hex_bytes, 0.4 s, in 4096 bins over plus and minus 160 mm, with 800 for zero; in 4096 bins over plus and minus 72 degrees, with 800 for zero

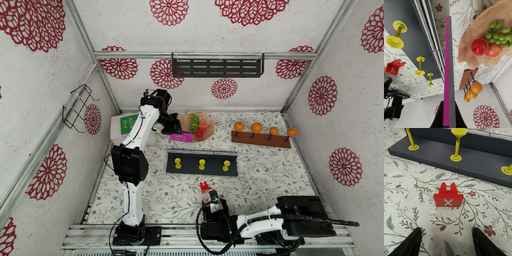R 90 854 250, -24 53 81, 95 -2 30, 65. L -58 679 524, 50 86 8, 15 -18 97, 6. Camera 894, 0 78 63, 100 0 0

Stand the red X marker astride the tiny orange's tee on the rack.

7EB81E8847FE7FF7F64B98B680190B8158027C8FFF
